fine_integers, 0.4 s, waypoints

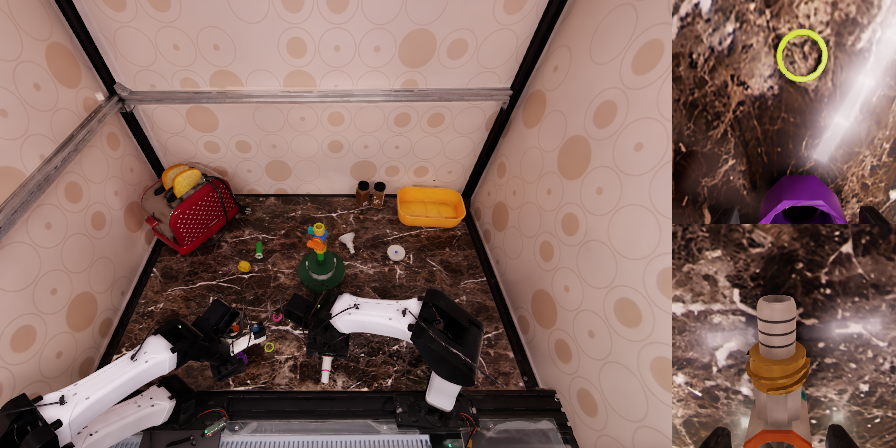R 135 -39 42, 1 2 -100, -11 -99 -2, 49. L 121 198 30, 13 -23 -97, -88 -47 0, 59. Camera -131 -52 878, 64 -1 -77, -1 -100 1
13509,-3917,4245,-31169,1765,-86,4916,12092,19764,2976,25647,-15385,3424,5900

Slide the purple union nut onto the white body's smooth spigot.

13566,-3947,3340,-31336,1651,-34,4900,11847,19914,2284,25710,-15294,3425,5944
